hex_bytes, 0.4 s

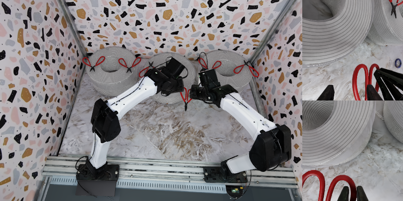R 222 748 509, -17 80 57, 97 23 -3, 9. L 130 713 515, 43 79 43, 89 -44 -8, 42. Camera 931, 0 85 52, 100 0 0

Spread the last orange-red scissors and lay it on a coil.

7FB8098008008007FFFFF7FF8037FE8008008008B1
